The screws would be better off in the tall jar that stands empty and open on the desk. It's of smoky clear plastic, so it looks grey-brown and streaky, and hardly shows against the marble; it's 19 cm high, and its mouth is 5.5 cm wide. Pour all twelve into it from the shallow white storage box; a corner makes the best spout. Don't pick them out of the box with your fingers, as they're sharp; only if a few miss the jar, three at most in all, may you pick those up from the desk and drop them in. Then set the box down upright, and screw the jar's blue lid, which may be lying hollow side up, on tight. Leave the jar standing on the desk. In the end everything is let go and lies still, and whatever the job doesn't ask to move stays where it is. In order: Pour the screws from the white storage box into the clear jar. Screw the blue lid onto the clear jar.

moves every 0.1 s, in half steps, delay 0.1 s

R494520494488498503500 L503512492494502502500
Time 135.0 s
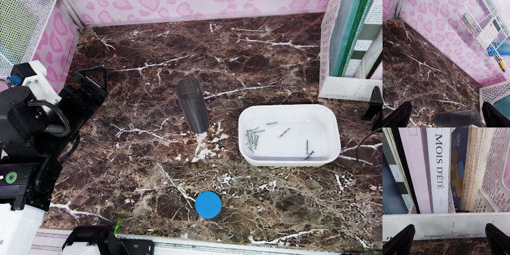C563 R596650339528516595596494473093 L434613336514536592575436514092

R489538491477496508500 L507524483486502505500
R477530488473494510484 L517536465477506510500
R465512489475490512484 L528542448471510514500
R451512486467486516476 L535538435469516518500
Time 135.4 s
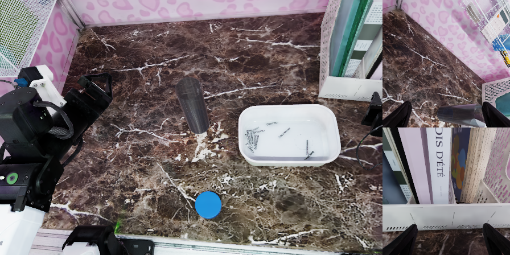C563 R595653337526525593596493474082 L436618333516543589576438517092

R445522484457484521484 L537532429469518520500
R438528479448484524478 L533520433473518518500
R436536471444484524486 L530516442477516518500
R435540461438486525486 L519506458487512513500
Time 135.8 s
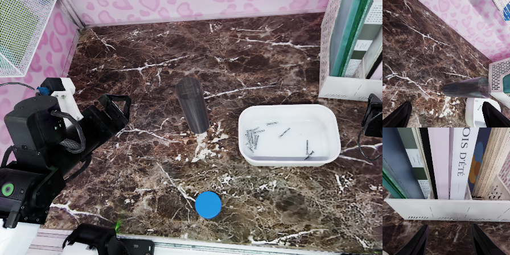C563 R587651336517539590598498482052 L444623323522557579582446516092

R436540451436486523492 L512496475495508508500
R436532447438488523495 L501490488500502506500
R436522445440488523500 L500484494
R438518444443490520500 L498480498
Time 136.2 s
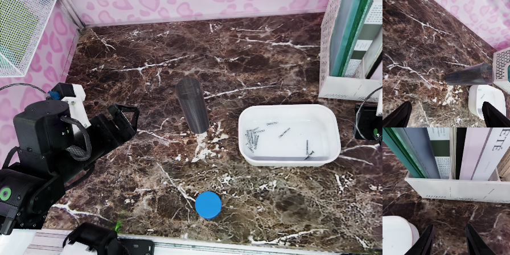C563 R577654331506564577599504489041 L447626318524562574585449515092

R444516448449492518500 L496480500
R452520449453492516500 L496480500
R471520460465496511500 L496480502
R474514468473496510500 L496482500
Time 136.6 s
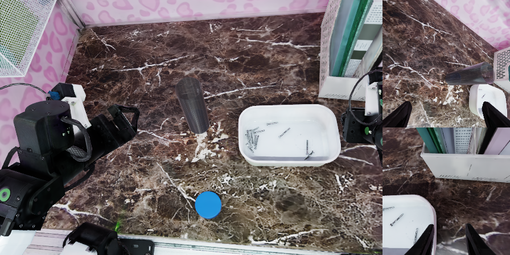C563 R570656325497579561599509493041 L447625318524562575585450515092

R474506476479496510500 L498490500
R471500482481496509500
R473496488482496507500
R475494488484496507500
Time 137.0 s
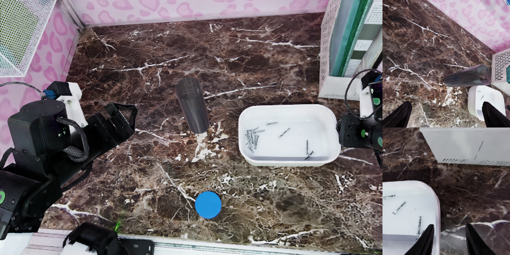C563 R567658322494586551599511493041 L446623318523561576585450514092

R477492494488496507500
R478490500492496507500
R480490503496496504500
R484490505
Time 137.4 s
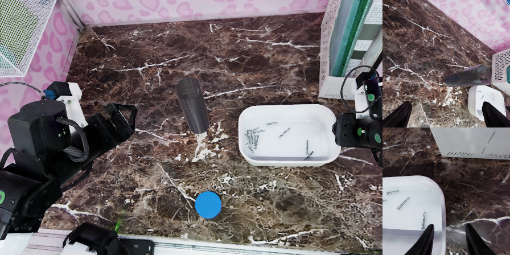C563 R565658321492588547599513494041 L446623318523561576585450514092

R488490503
R490488505
R490488505
R490488505
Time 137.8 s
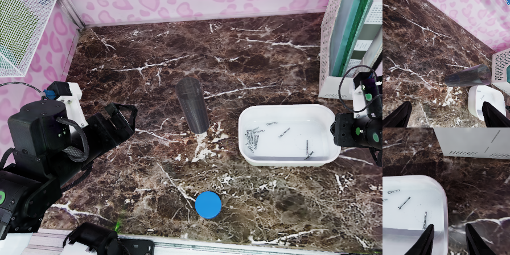C563 R564658321491588546599513494041 L446623318523561576586450514092

R492490503
R496496500
hold
hold
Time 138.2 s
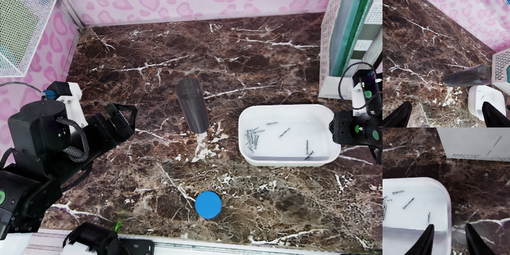C563 R563657321490588546599514495041 L447623318523561576586450514092

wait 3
R498502506504502500500
R497506512508504501500
R495522514508504501500
R497536512508504501500
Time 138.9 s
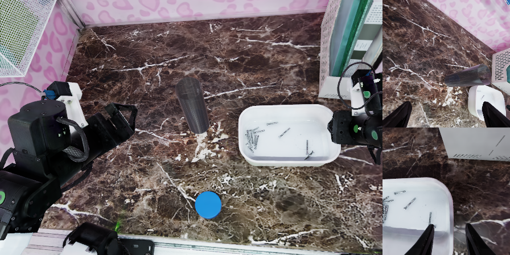C563 R562657322489587547599515495041 L447623318523561576586450514092

R500538504
R500536500
R500528502
R500530500502502498500
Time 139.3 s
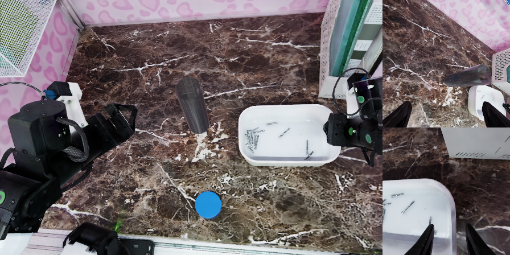C563 R561661323488587548598516494041 L447623318523561576586450514092

R502532498
R504526498
R506526494
R507526489498502496500
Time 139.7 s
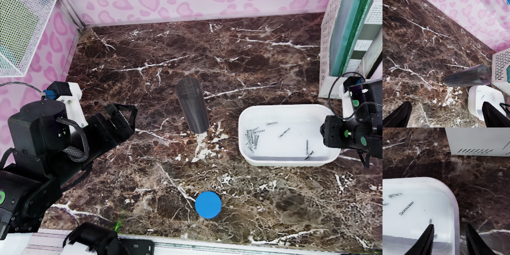C563 R560664323488587548598517495041 L447623318523561576586450514092

R507528487496502494500
R507524489
R509520491
R512516493
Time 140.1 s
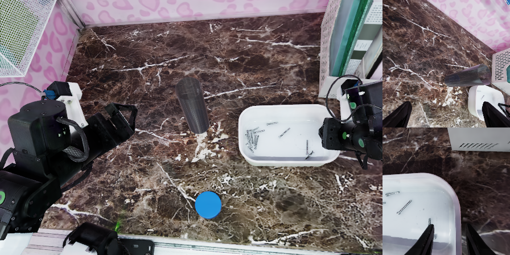C563 R559666322488588547598517495041 L447623318523561576586450514092

R512516493
R512516493
R512516493
R512512493
R508506497
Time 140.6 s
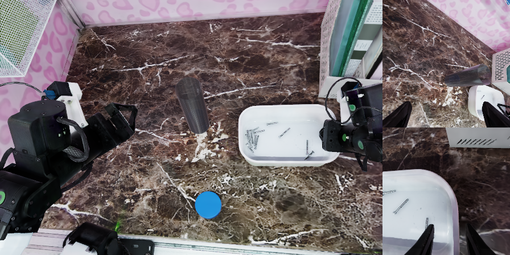C563 R560667321489588546599515494041 L447623318523561576586450514092

R504500500
hold
hold
hold
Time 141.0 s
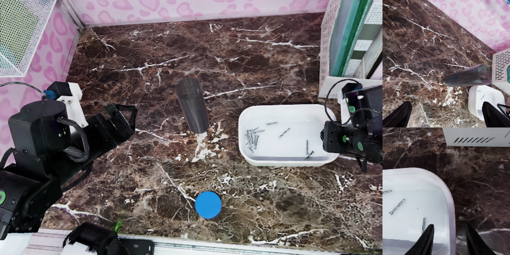C563 R561668321490588546599514494041 L446623318523561576586450514092

hold
R500500500502500502460
R500500500502498502460
R500498500500500502483
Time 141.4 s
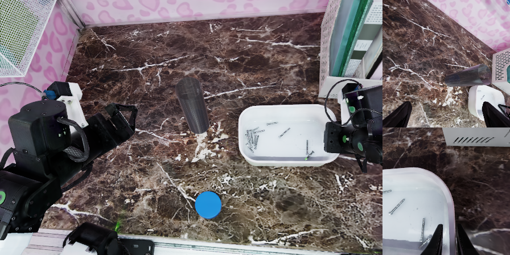C563 R561668321491588547599514493012 L446623318523561576586450514092

R498496500
R496496500
R498498500
R500488494498498498496
R501480488496496496496
R501448492500492494496
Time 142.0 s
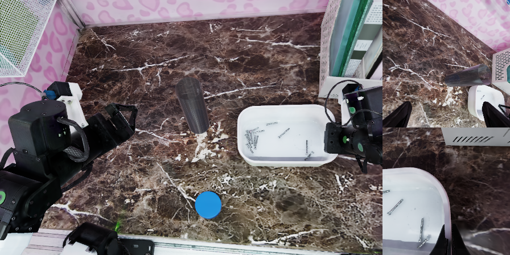C563 R561668321491588546599514493005 L446623318523561576586450514092

R504416502507488489496
R500378522523482486496
R495354536535478485496
R489344545543474483496
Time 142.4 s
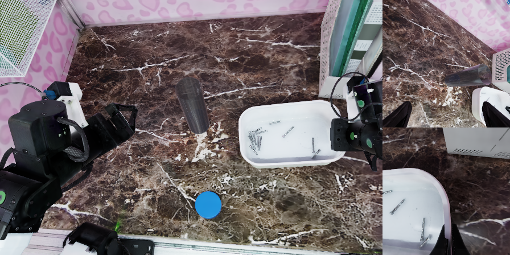C563 R562657321493587549600509499005 L446623318523561576586450514092

R485342547545474481496
R484344549546474476496
R482344551548474476496
R480340558550474474496
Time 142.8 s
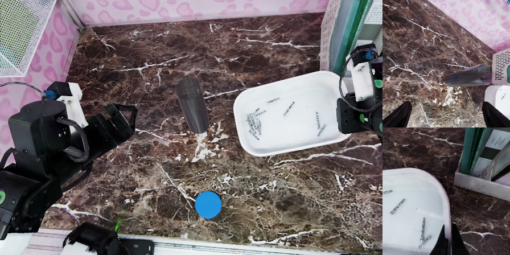C563 R560636327492576565599499514005 L446623318523561576586450514092

R476336560552476474496
R469330566554476476496
R461332571554478476496
R453338576554480476496
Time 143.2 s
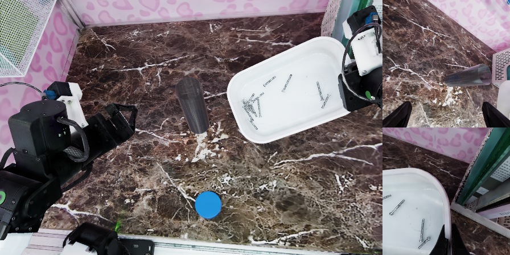C563 R556615334490561578595483525005 L446623318523561576586450514092

R446336578557480478496
R460372559545486487496
R454370558547488486496
R444362558549486486496
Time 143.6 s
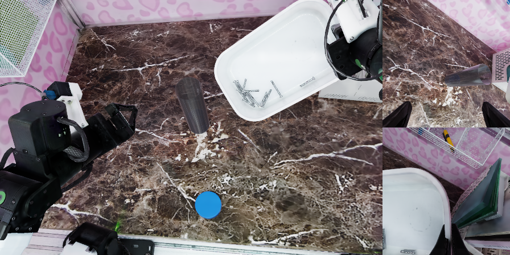C563 R549599343487548587589467532005 L446623318523561576586450514092

R419348566555482484496
R440372553548488492496
R435372547550488492496
R437384541546490493496
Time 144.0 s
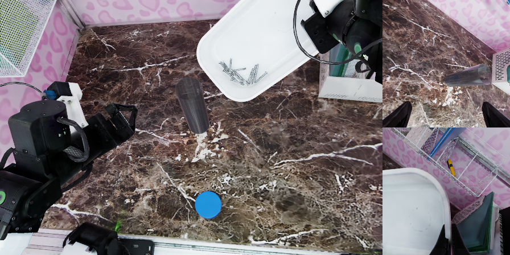C563 R539587351482536591581453535005 L446623318523561576586450514092

R423380542546488493496
R421384538546488495496
R448402526538492499496
R445410522536492501496
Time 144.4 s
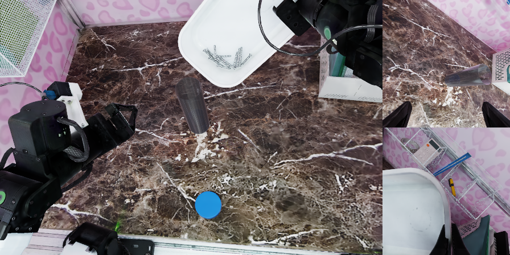C563 R527579357476526593574443535005 L446623318523561576586450514092

R437412519536492501496
R421410520536490501496
R435418517532492504496
R449424512531494506496
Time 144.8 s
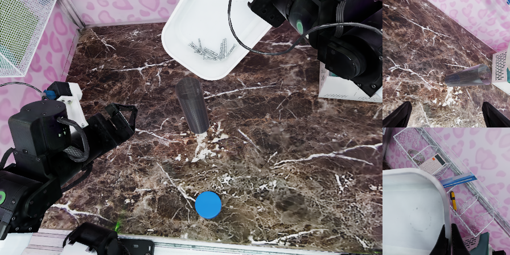C563 R517576359470520593568436535005 L446623318523561576586450514092

R459428509529496506496
R458428507527496508496
R460430507525494510496
R466434507523496510496
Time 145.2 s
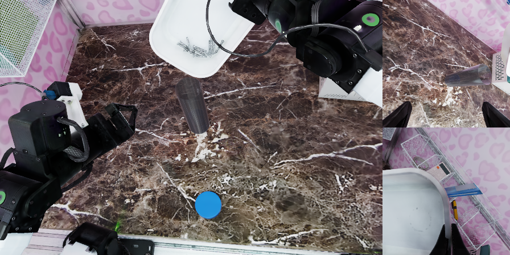C563 R510574360467517593564432535005 L446623318523561576586450514092

R474436506523498510496
R474436504521498512496
R474440502519498513496
R476440502519498515496
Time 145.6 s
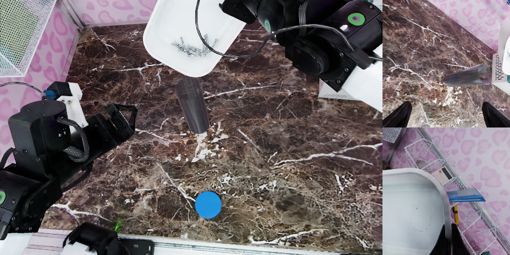C563 R506574361465516592562430535005 L447623318523561576586450514092

R478442502519498515496
R482442503517498515496
R488442503517500515496
R490440503517500515496
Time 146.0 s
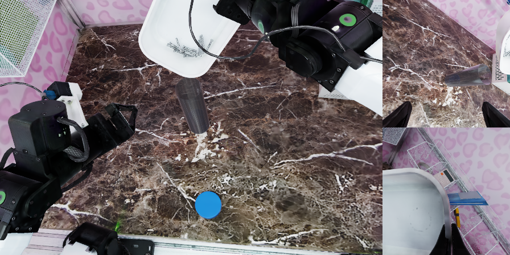C563 R504574361464515592561429536005 L447623318523561576586450514092

R492442501517500515496
R492442501517500515496
R492442501517500515496
R494446500515500513496
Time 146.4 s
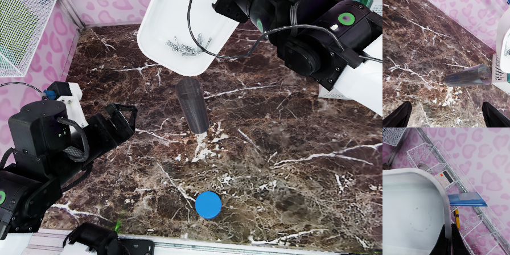C563 R503573361463514592562429535005 L447623318523561576586450514092

R498460500511502511496
R500476502507502508496
R500494502
R500504504
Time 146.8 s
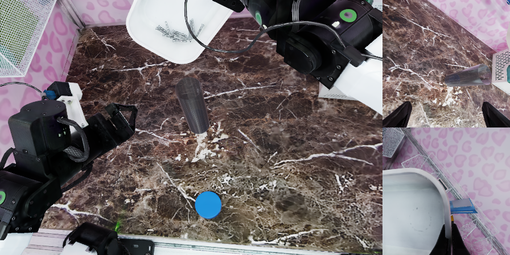C563 R502566361463506593565431531005 L447623318523561576586450514092

R500506502
R500506500
hold
hold
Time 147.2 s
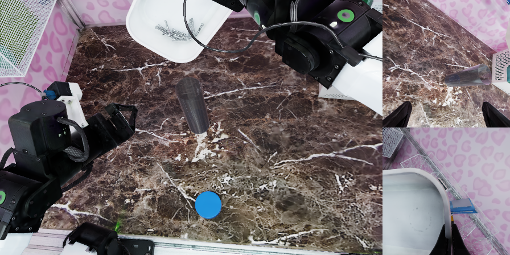C563 R502566361463506593565431530005 L447623318523561576586450514092

R502498498504500504496
R506492496510502505496
R509504487519504507496
R512516479521506506496
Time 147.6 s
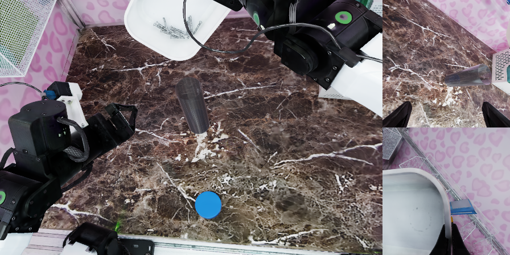C563 R502567362464503593567431528005 L447623318523561576586450514092

R518522467524506504496
R521510458528504504496
R523494454530504504496
R521486456528502504496
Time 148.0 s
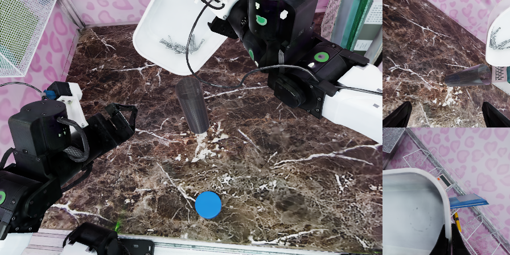C563 R502579359465500594566429525005 L447623318523561576586450514092

R517476461526502502496
R514478467522502500496
R514476471518502501496
R514476473516502501496
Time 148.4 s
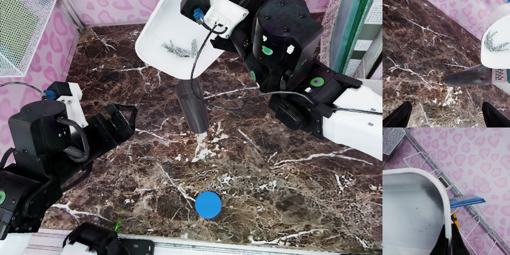C563 R502581355465492593567428519005 L447623318523561576586450514092

R514478473514502499496
R514478475514500499496
R514480475512500499496
R514482475512500499496
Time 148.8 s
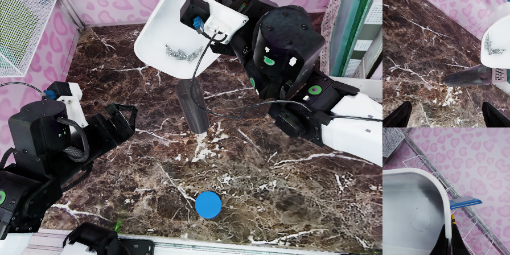C563 R502580353465488593567427515005 L447623318523561576586450514092

R512482475512500497496
R512484475512502497496
R512484477512502497496
R512484477512502497496
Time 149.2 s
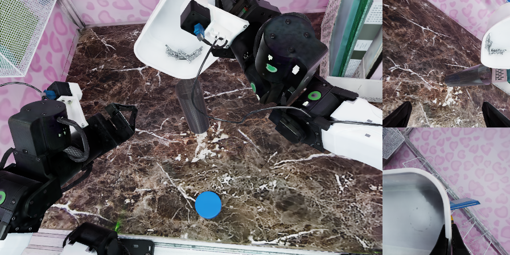C563 R502580352465485592567427513005 L447623318523561576586450514092

R514484477510502497496
R514484477510500499496
R514484477510500499496
R512486477510500497496
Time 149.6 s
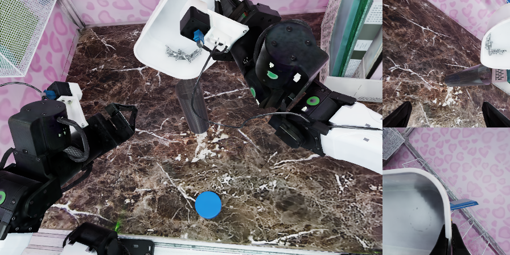C563 R502580350465482592567426511005 L447623318523561576586450514092

R512486477512500497496
R512486477512502497496
R512486477512502497496
R512486477510502497496
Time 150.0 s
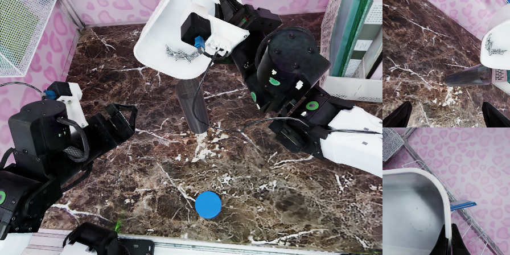C563 R501580349465480591566426509005 L447623318523561576586450514092

R512486477510502497496
R514488477510502497496
R512488477510500497496
R514488477510500497496
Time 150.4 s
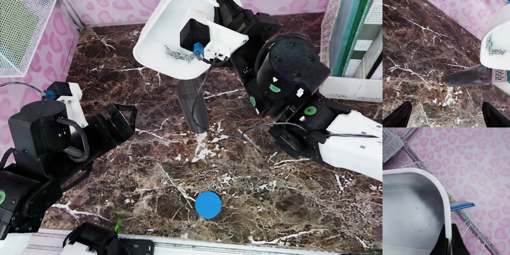C563 R501580347465477591566426507005 L447623318523561576586450514092

R512488479510500497496
R510488477510500497496
R510490477510502497496
R510490477510502497496
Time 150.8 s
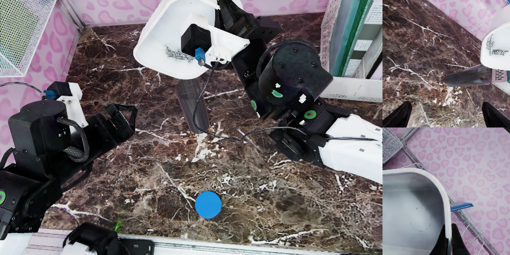C563 R501580346465475590566425505005 L447623318523561576586450514092

R512490477512502497496
R514488479512502497496
R514488477512502497496
R512488475512502497496
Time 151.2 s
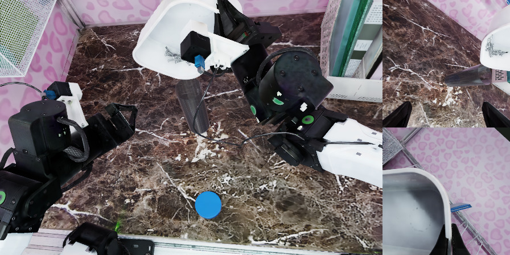C563 R501580345465472589566425502005 L447623318523561576586450514092

R512486473514502497496
R512486471514502497496
R514484471516502497496
R514484469516502497496
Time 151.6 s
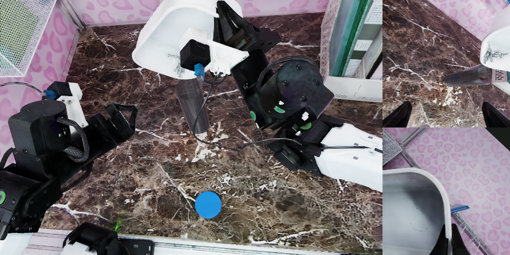C563 R501580342465468588566425499005 L447623318523561576586450514092

R514484467518502497496
R514484467518502497496
R514484471516502497496
R512486471514502497496
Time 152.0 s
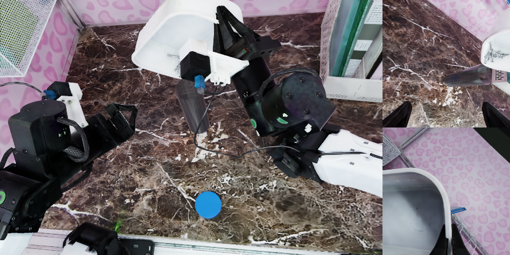C563 R501579340465463586566425495005 L447623318523561576586450514092

R510490471514500495496
R508496475510500495496
R507500481508500493496
R509498485506500494496
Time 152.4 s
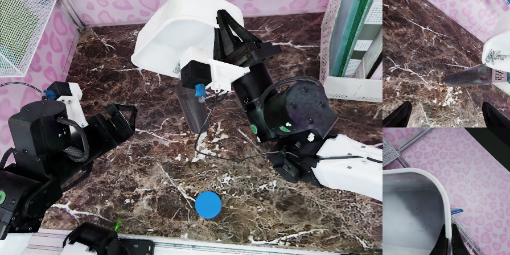C563 R501579337465460585566425492005 L447623318523561576586450514092

R509498487504500494496
R507498487504502494496
R507498487504500494496
R507498487
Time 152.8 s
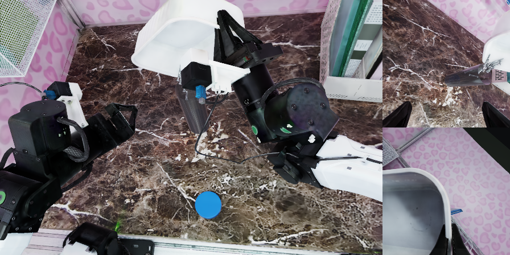C563 R501579337465459584566425491005 L447623318523561576586450514092

R507500489502500494496
R506502494
R500506498
R496512500
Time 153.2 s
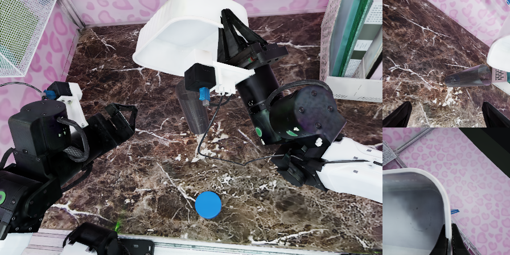C563 R503577335466458584566426489005 L447623318523561576586450514092

R494512502
R494508502
R494506502
R496506502
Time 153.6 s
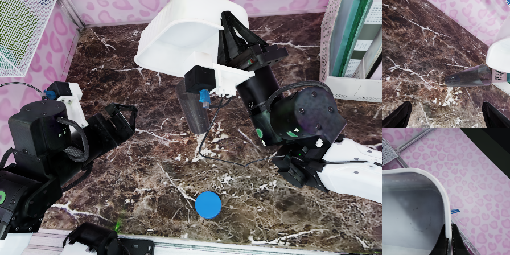C563 R502578335465458584565425490005 L447623318523561576586450514092

R498504502
hold
hold
hold
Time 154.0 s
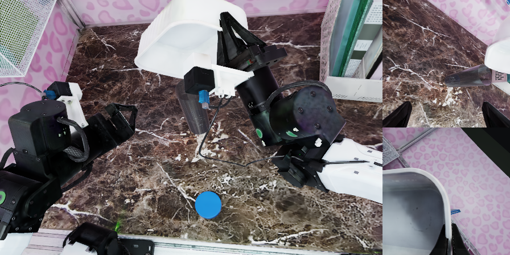C563 R502578335464459584564424490005 L447623318523561576586450514092

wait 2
R496504506494500498496 L502508496494500502500
R495508514488500497496 L503518490488498505500
R498496522480500497496 L514536477479500508500
R504476528474502502496 L522552468469500512500
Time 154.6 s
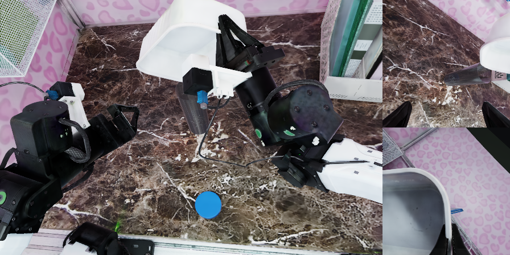C563 R501580336463463585562422493005 L448624317524562575586451513092

R524468526469504508496 L531564462461500515500
R548464525467508514496 L533566457459500517500
R551472518471508516496 L520546466467496514500
R567486513471512520496 L518538467471496514500
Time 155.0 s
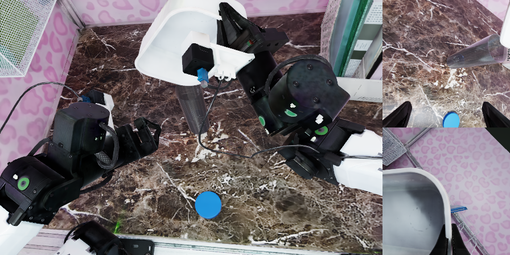C563 R503576339463473589563423503005 L456634311525576559590460514092

R579498506468514524496 L524536466473498514500
R583504504470514522496 L528534466475500512500
R590512499470516524496 L529538464473500514500
R590524497468516526496 L529540464471498516500
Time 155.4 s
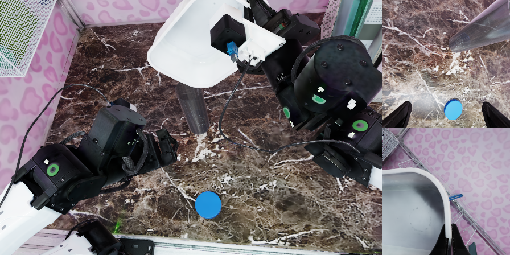C563 R514574339469482593570430510005 L463642305523586546593467514092

R584540498466516523496 L529536464473500516500
R582554496464516523496 L531540462471500516500
R582562494464516523496 L535540457471500518500
R576562494465514521496 L535538455471502516500
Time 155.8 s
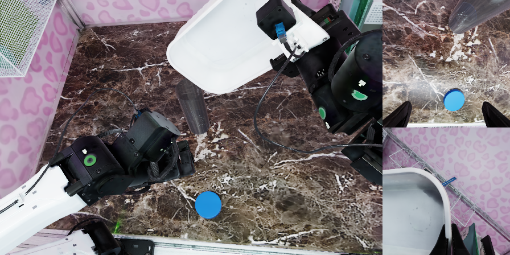C563 R527577337476492597578439514005 L470649299518593532596477514092

R572566493466514523496 L538540451469504516500
R566568491466514523496 L536542449467504518500
R557568490466512523496 L536540449469504518500
R553574488464512523496 L534540451469504518500
